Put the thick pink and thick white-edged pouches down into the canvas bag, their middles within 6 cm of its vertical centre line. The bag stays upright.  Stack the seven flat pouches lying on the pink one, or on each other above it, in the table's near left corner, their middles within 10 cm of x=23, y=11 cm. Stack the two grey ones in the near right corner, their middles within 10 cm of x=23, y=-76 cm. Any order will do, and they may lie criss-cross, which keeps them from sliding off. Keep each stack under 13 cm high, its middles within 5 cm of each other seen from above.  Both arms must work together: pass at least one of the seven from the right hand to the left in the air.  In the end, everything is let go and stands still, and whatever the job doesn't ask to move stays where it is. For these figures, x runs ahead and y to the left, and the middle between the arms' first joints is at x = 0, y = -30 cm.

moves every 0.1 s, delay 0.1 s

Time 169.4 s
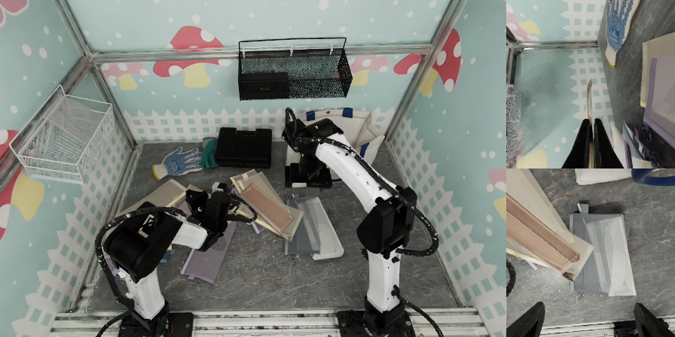C550 R541675375506599510600494500085 L443694386435517574512599487002

R435522525509450489500 L456511471495473504499
R430533525509451490505 L462510471495476505499
R426542525509453491505 L464510471495478505499
R436546524508461493500 L467515469494479506499
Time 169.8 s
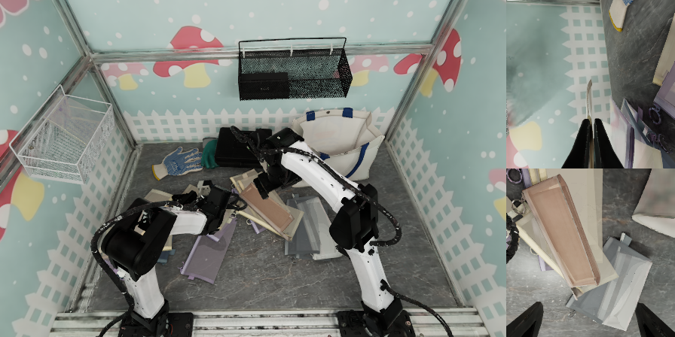C550 R520683380508598519587484547089 L433695382419519555517598491002

R447546524507469495500 L466520466492480507499
R469536522507481497500 L472523469491485508499
R483526521507489500500 L478524473492490508499
R491513516506495501500 L484519480493494507499
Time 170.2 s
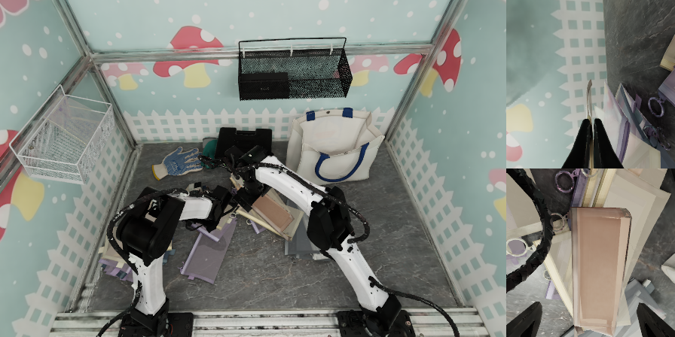C550 R505699384507597523568478570090 L427700377411521540519598493002

R495506511504497501500 L489514487495496506499
R495499510504498501500 L490510490495497506499
R497500509503499501500 L491509491495498506499
R497500508503499501500 L491508492494498506499
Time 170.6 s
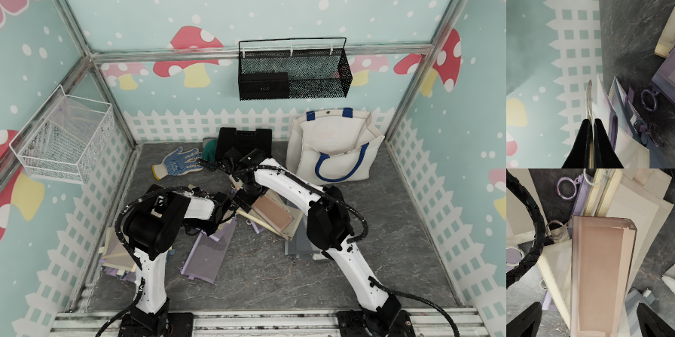C550 R504701385506597525566477572090 L425704375410520538519598494002

R497500508503499501500 L491506492494499506499
R498500507 L492506492494499506514
R499500505 L491506492493499506508
R499501503 L490502491490499501510
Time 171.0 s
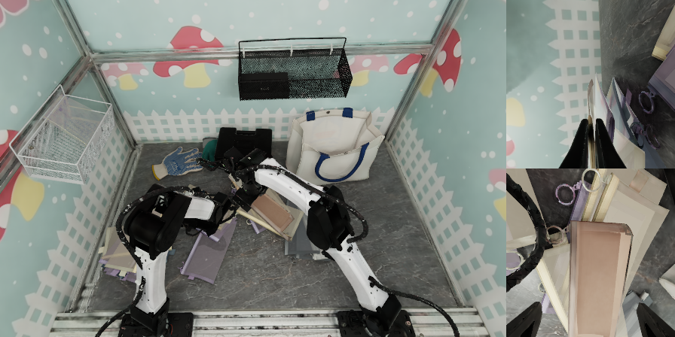C550 R504701387505596527565476572090 L426704375410520538520598495008

L489499491488499496500
L491497492487499490508
L494495495489500485505
L495499496488501483508
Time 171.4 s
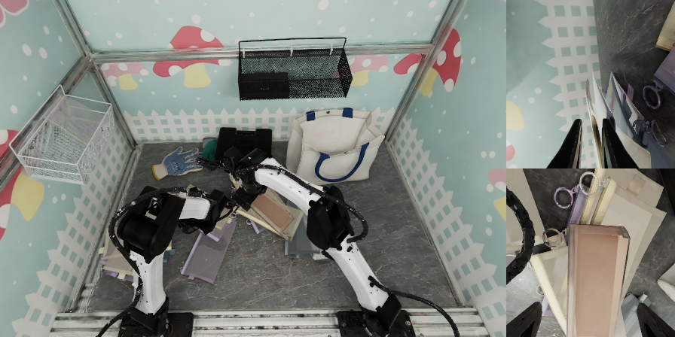C550 R503701388505596528565476572090 L424703374411527535525596489018

L496503496487501482506
L496506495486501481509
L497506495486501481506
L504501494489501486500
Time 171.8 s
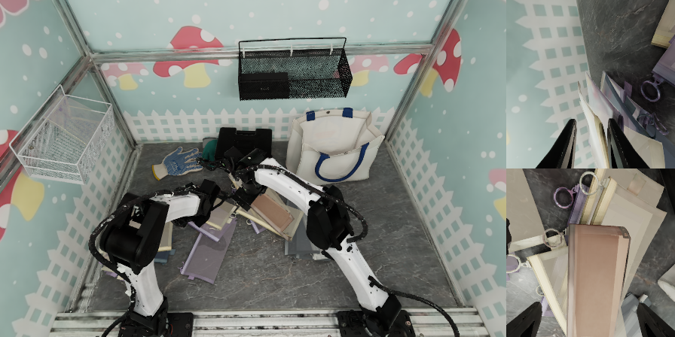C550 R503701388505596528565476572090 L422703374418548532544588481030

L512497492492502492500
L517496489494502496500
L518495486495501498500
L512495489497499498500
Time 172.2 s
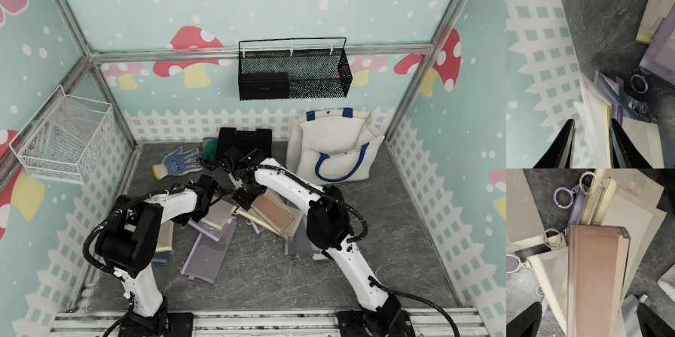C550 R503701388505596528565476572090 L426702373422554532549584476030

L505496491498498499500
L500498492498498499500
L499499493497498500500
L499499494
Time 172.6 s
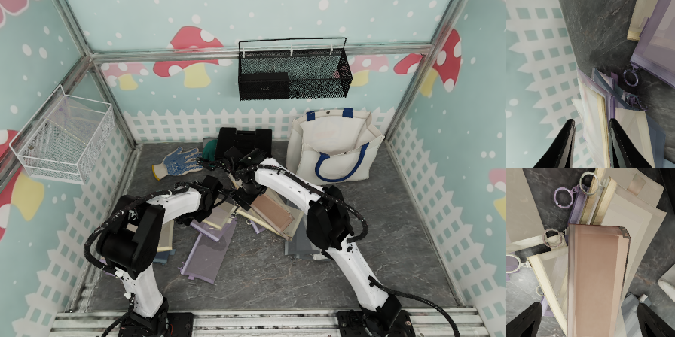C550 R503701388505596528565476572090 L427701372422555531549584476030

L499499495
L500500496
L500501497
hold
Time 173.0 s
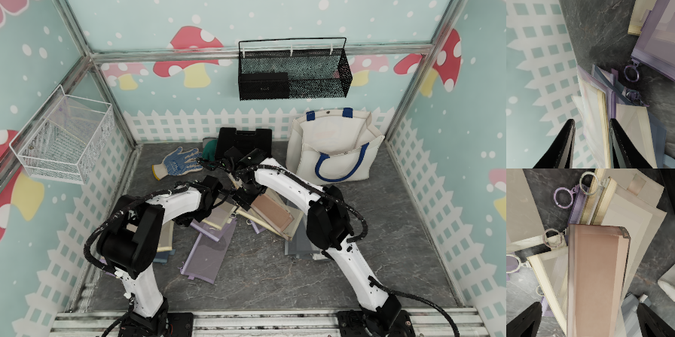C550 R503701388505596528565476572090 L427700371422555529550583476030

hold
hold
hold
hold
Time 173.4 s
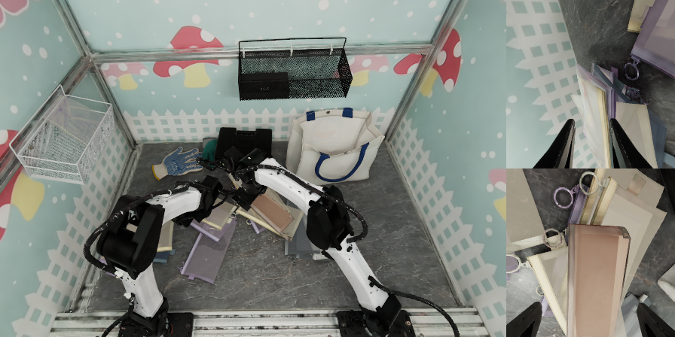C550 R503701388505596528565476572090 L427700371422556529550583475030

R501510506500502500500
R501519513500505500500
R501530516500505500500
R503535518501505500500
R504530515501504501500
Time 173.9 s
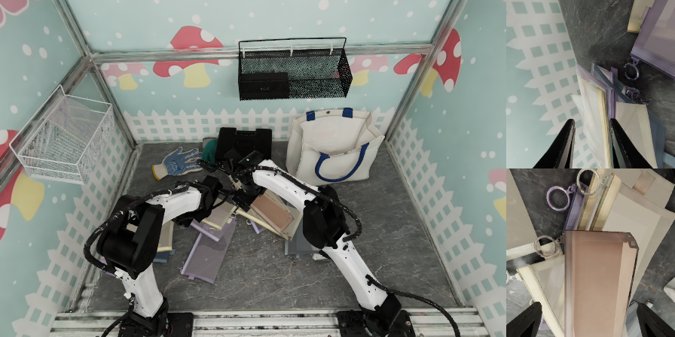C550 R503707390507596526566476571090 L427700371422556529550583475030

R503524512502503501500
R502515509502502501500
R501510506
R501506503
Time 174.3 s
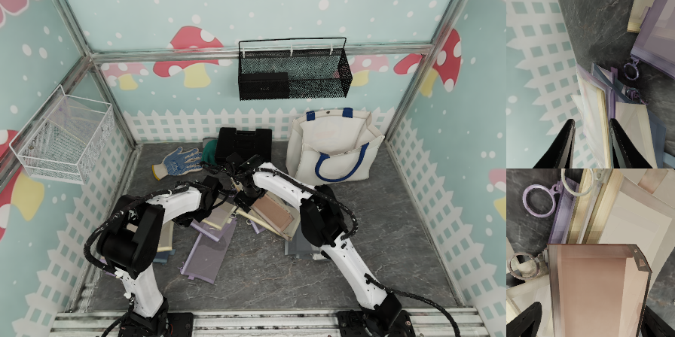C550 R504714393506596527567476570090 L427701371422556529550583475030

R502505502
R504506501
R504506501500502500479
R504505501500501500479
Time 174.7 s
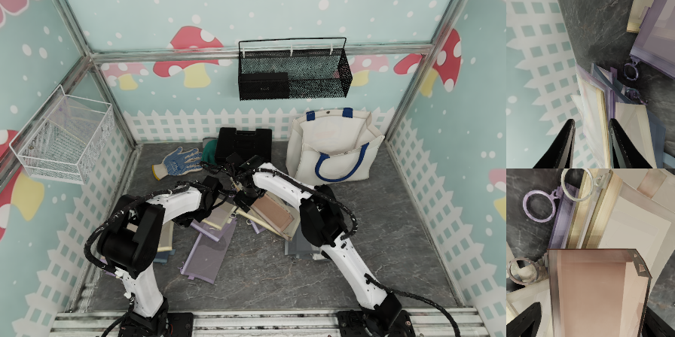C550 R503714393506596527567476570086 L427701371422556529550583475030

R502500502500501500489
R502499501
R502499501
R502499501
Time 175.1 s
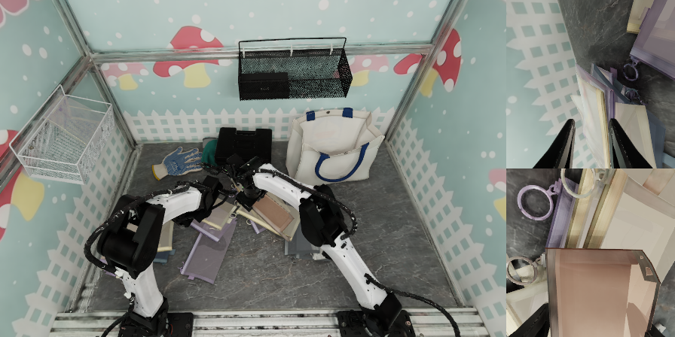C550 R504715393507596527568476570070 L427701371422556529550583475030

R501499500500501500479
R501499500500501500479
R500499499500500500484
R499499499500500500484
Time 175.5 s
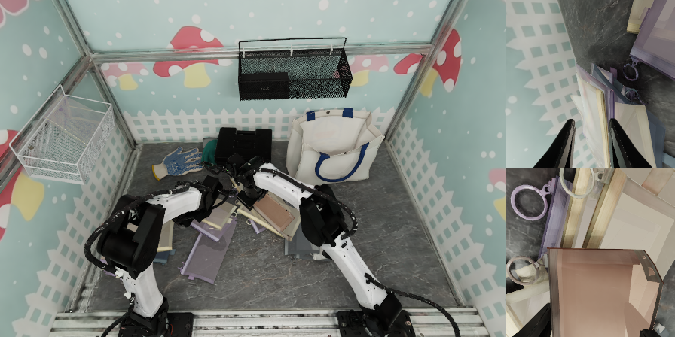C550 R504715394507596527568476569065 L427701371422556529550583475030

R499499499500500500484
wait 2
R499494498
R498489496
R497478493
R496467491
R495458490
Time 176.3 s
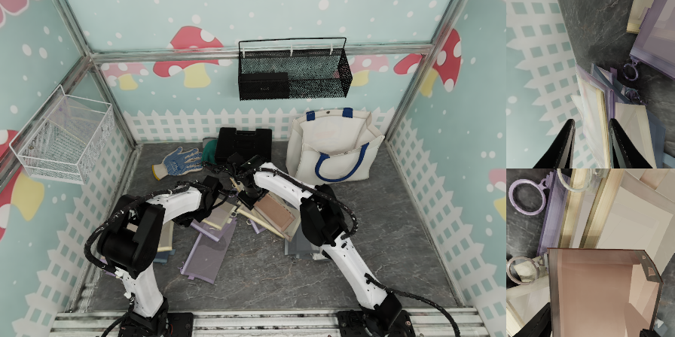C550 R505713393508596526569476568065 L427701371422556529550583475030

R494453487
R494458486
R496466486
R499480488
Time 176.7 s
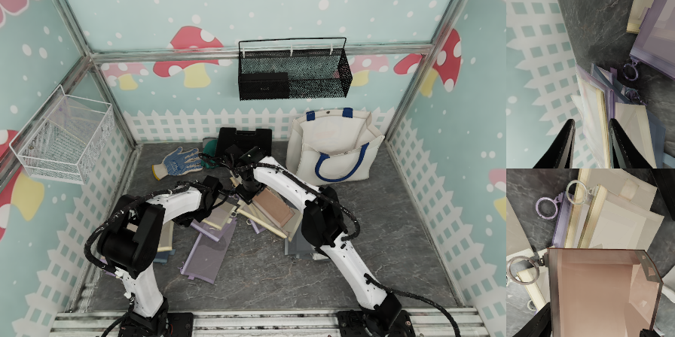C550 R503702392507596528569475568065 L427701371422556529550583475030

R501488491
R499491494
R497491496
R496491497
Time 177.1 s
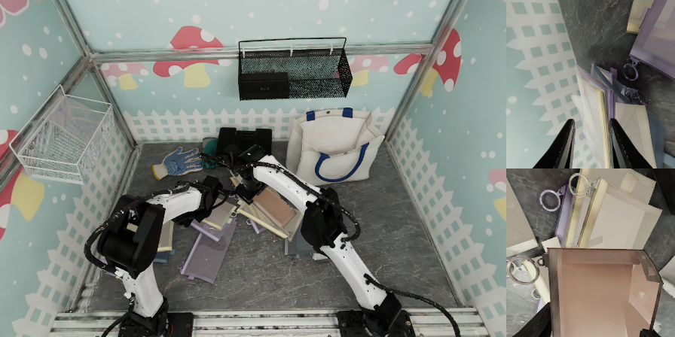C550 R504701390508596526569476568065 L427701371422556529550583475030

R495491497
R496491498
R496492499
R498493500
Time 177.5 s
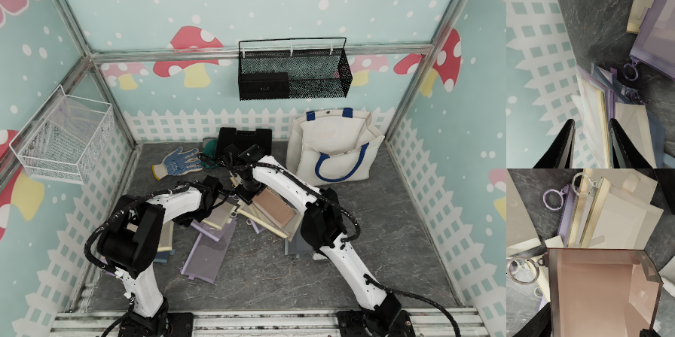C550 R504700389508596526569476568065 L427701371422556529550583475030

R499494500
R500495500
R500495500
R500495500
R500496500
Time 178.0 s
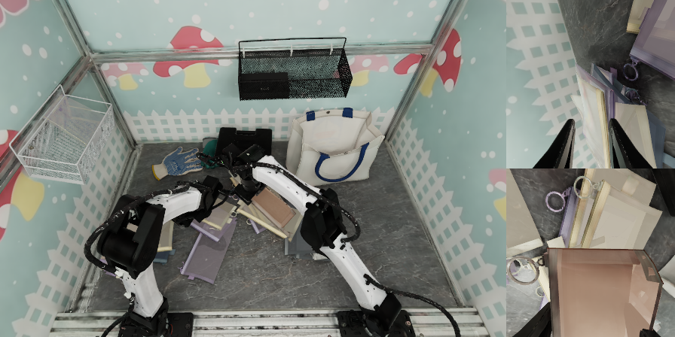C550 R503699389508596527569476568065 L427701371422556529550583475030

hold
hold
R500503500
R500503500
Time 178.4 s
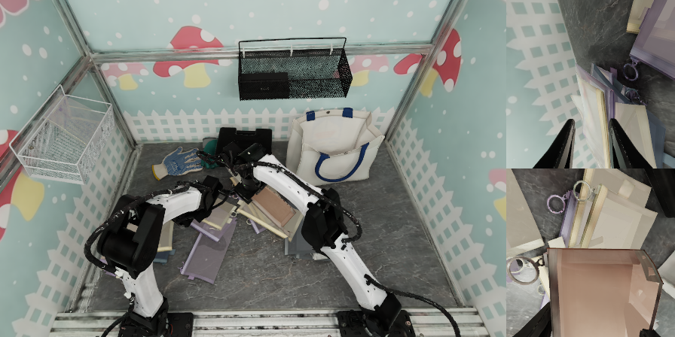C550 R503698389507596528569476568065 L427701371422556529550583475030

R500503500
R500503500
R500503500
R500503500
R500503500
R500503500
R500503500
R503491497502502500490 L504501497499501494500
R506478494505503501490 L509502494498501488500
R514451488511508503490 L522504487497502474490
R517422486518511506490 L532504480496502463490
R526393486525518511490 L543505473494503455487
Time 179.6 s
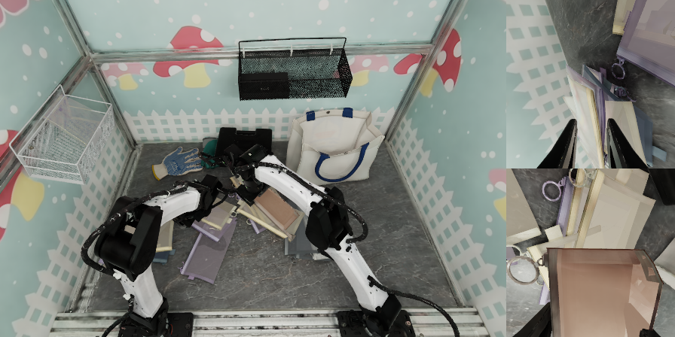C550 R507693385510595529571473565065 L431702370430565529560576473023

R534380488530523514490 L551510467491504452492
R548384491530529516490 L558515463488505450491
R558393495528533516490 L564516461488505448495
R564408503526536517490 L560522465489504453500
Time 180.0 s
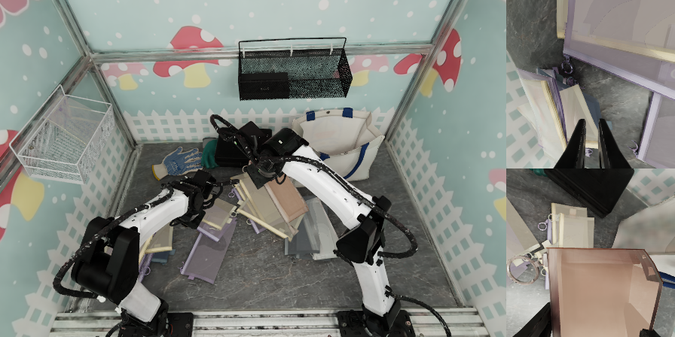C550 R516655380502583555587471540065 L445702363466590527585542467008

R566416510525537519490 L554527469491503458500
R573427519525539521490 L539528481495501470500
R575432523525539522490 L526525492499500480500
R576442528526538522490 L517511502502499487500
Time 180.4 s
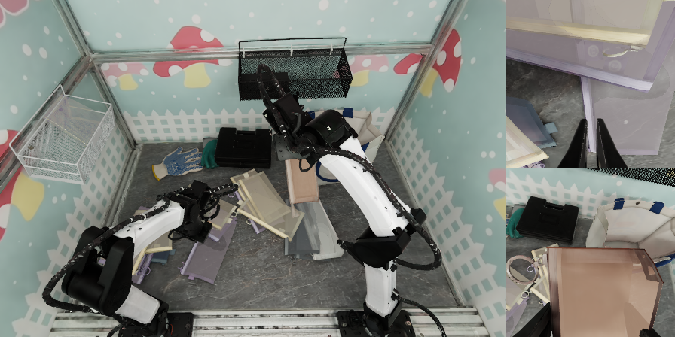C550 R538627384511567574599489495065 L458713352499599516592507461007

R574448534527538522490 L511504506503499491500
R574460541528537520490 L508501504502498493500
R572466548530537520490 L505501502501498494500
R567474550531534518490 L504502500500498495500
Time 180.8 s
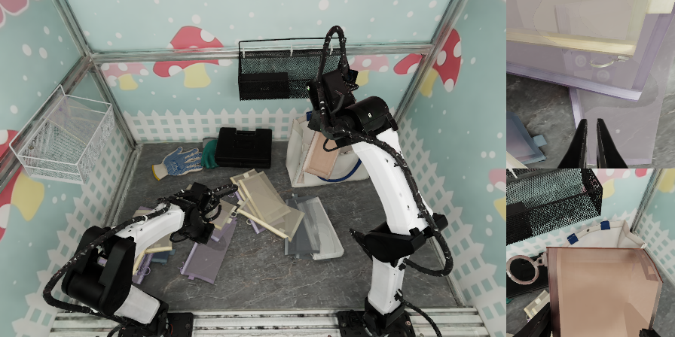C550 R559617393527555579592509462065 L460713353503598519592505461007

R562477551531532516490 L503502499500499496500
R555481548530529513490 L502501498500499497500
R550483547529526511490
R545495547525524507490
